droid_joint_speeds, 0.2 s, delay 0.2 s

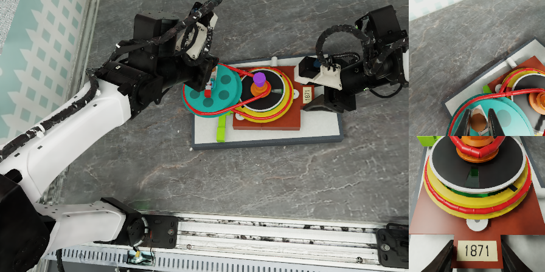R joints 18 107 58 -23 -45 -64, 311 -83 51, 0 73 -68, 100 -1 -1, 50. L joints -24 82 52 -15 8 7, 357 131 148, 59 -39 -71, -54 -84 1, 16. Camera -1 3 712, 31 21 -93, 7 -98 -20

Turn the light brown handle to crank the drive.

[0.00, 0.00, 0.00, 0.00, 0.00, 0.00, 0.90, -0.15, -0.02, -0.01, 0.08, 0.00, -0.14, 1.00]
